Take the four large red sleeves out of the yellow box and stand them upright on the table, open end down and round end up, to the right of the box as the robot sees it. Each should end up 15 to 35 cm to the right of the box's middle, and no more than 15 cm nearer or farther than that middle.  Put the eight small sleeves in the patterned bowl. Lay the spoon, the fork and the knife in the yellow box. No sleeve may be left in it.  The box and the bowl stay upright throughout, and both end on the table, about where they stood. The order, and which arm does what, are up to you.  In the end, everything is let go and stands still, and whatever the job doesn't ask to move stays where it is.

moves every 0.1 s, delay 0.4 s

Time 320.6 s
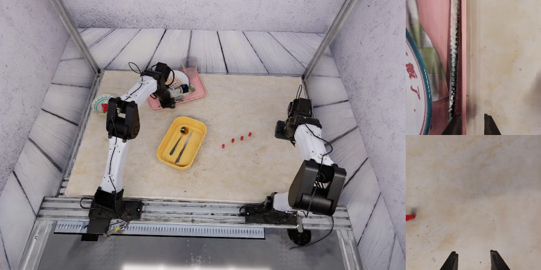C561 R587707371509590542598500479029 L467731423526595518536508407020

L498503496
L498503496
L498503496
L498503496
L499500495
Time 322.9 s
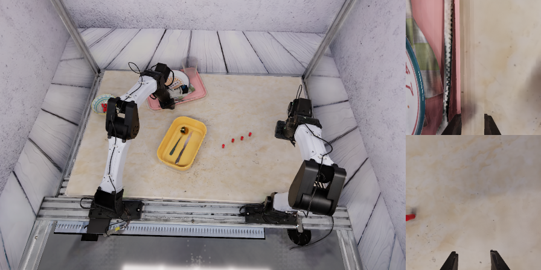C561 R587707371509590542598500479029 L467731422525595516536506407020

L503502500
L503502500
L503502500
L502499499
L501497499
L500494499
L500491499
L500490503502500501500
L500490506503499501500
L500490510504499502500
L502490513505499502500
L503492516505500502500
L504497514504500502500
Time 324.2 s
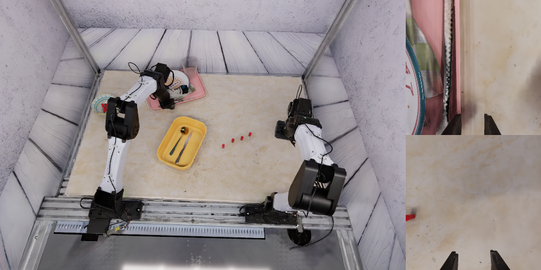C561 R587707371509590542598500479029 L467731422525595516536507407020

L504503508
L503506503
L504503502
L504502502
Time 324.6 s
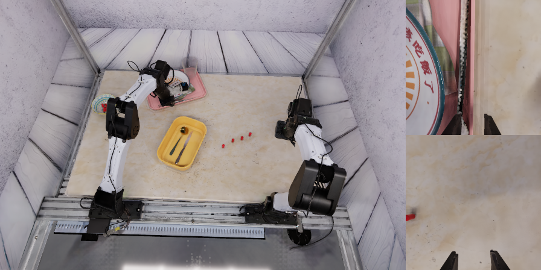C561 R587707371509590542598500479029 L467728425524595521536511407020

L504502502
L504501502
L504501502
L504501502
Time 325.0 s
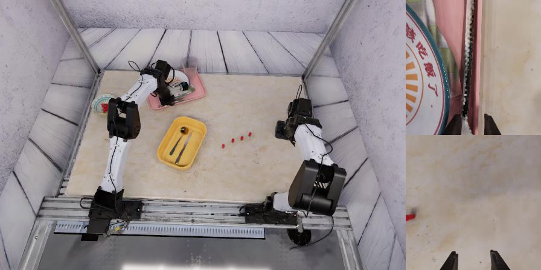C561 R587707371509590542598500479029 L466729426523595521536512408020

L503501502
L502501503
L502499503
L502498502
L502497502
L502497502
L501497501
L501497501
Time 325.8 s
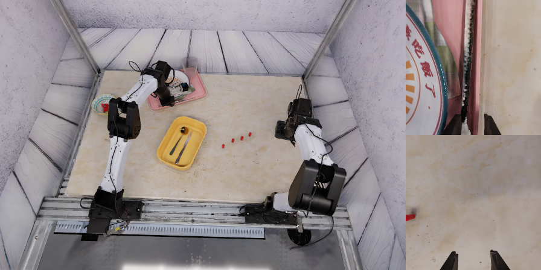C561 R587707371509590542598500479029 L466730426522595521536512408020

L500498501
hold
hold
hold
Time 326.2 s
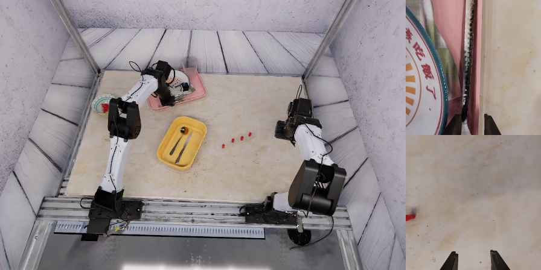C561 R587707371509590542598500479029 L466730426522595521536512408020

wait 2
L500501499
L499501498
L499502497
L499504496500500499500
L499504495
L499502496
L499503494
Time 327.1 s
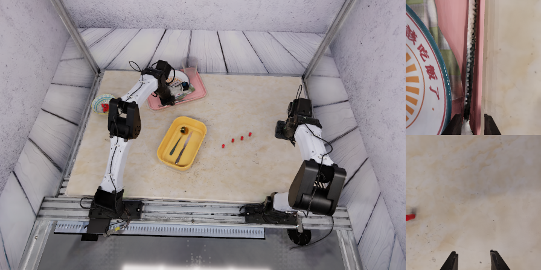C561 R587707371509590542598500479029 L467730427522595522536513408020

L498504493
L498504493
L498503492
L499500492497500500500
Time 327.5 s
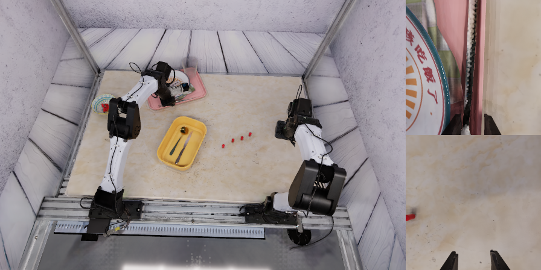C561 R587707371509590542598500479029 L467731427523595523536514408020

L499500492497500500500
L499500492497500500500
L499500492497500500500
L499500492497500500500
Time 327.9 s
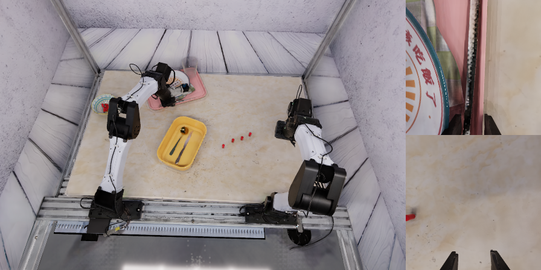C561 R587707371509590542598500479029 L467732428523594524536515408020

L499500492497500500500
L499499492497500500500
L499499493497500500500
L500499494
L500499495
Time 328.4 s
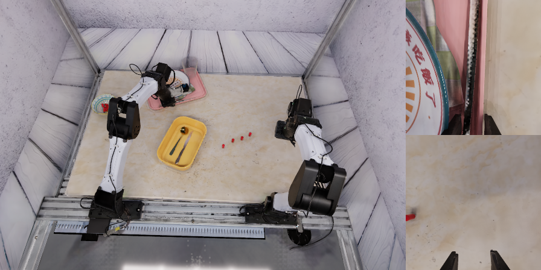C561 R587707371509590542598500479029 L467732427523594525537515408020

L500499496
L500499498
hold
hold
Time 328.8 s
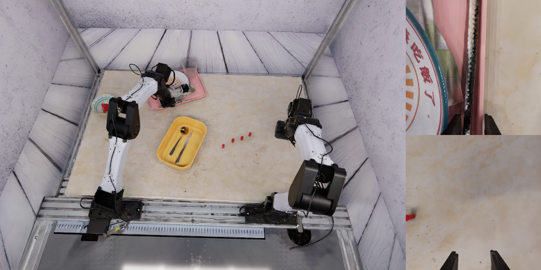C561 R587707371509590542598500479029 L466732427523594524537514408020

hold
hold
L499499500
L497499501
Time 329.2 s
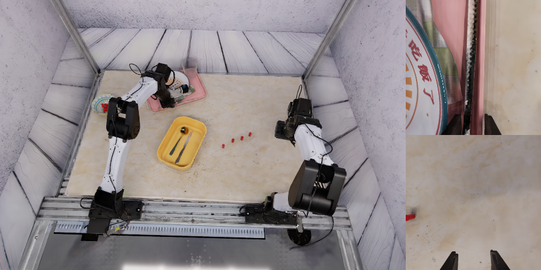C561 R587707371509590542598500479029 L466732426523595522537513408020

L495499500
L494499500
L493499499
L493499500
L493499501
L493499502503502500500
L492500502503502500500
L491500502503502501500
L493500504503502501500
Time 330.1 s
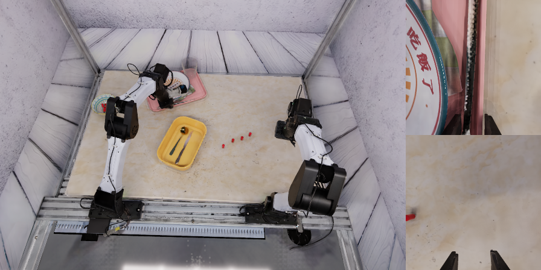C561 R587707371509590542598500479029 L464732424523595521538511408020

L494501505503502501500
L495501506503501501500
L495501506503501501500
L495501506503501502500
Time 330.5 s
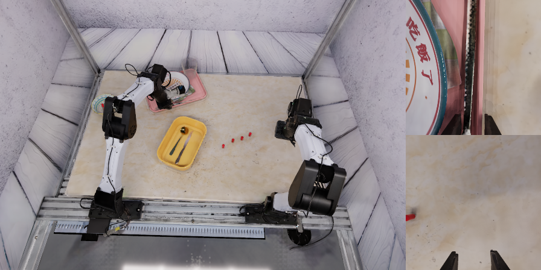C561 R587707371509590542598500479029 L463732423524595520537510408020

L496501506503501502500
L496501506503501502500
L496501506503500501500
L496501506
L496500505
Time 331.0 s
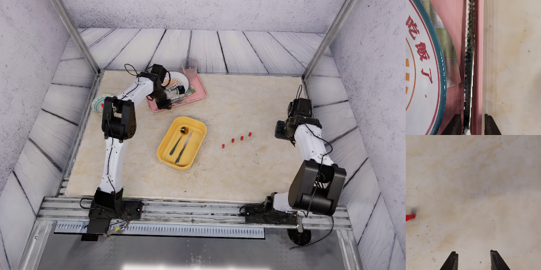C561 R587707371509590542598500479029 L463732423524595520537510408020

L498499504
L498499504
L498499504
L498499504
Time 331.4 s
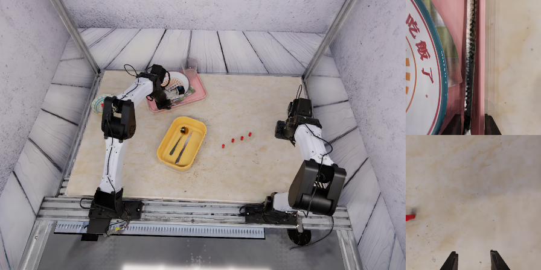C561 R587707371509590542598500479029 L462732423524595520536511407020

L499499504
L499499504
L499499503
L499499503
L499499503
L499499502
L499500502
L499499502
L499499502
L499500502
L499499502
L500500504
L500500506
L501499507
L503499507
L507501506
L510504503
L512504501499501497500
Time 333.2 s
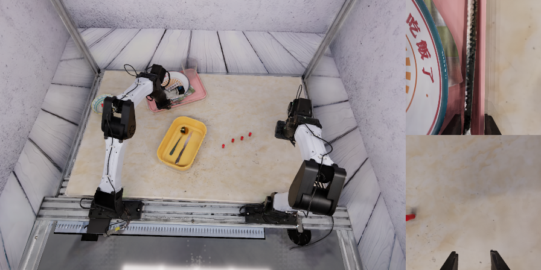C561 R587707371509590542598500479029 L462732423524595521536511407020

L512503500499502497500
L511500499499502497500
L511497498498502497500
L511495498499501497500
